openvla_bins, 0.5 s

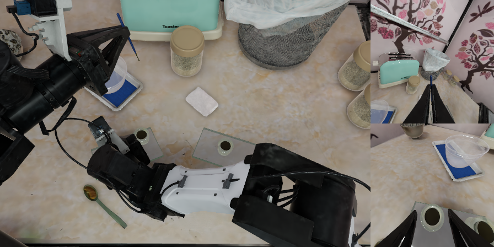R -169 57 706, -50 -34 80, 80 -54 27, 61. L -99 -133 466, 67 -66 35, 70 40 -59, 2. Camera 695, 3 -43 -90

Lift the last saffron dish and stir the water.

127 127 127 128 127 128 56 128 128 128 128 128 128 0
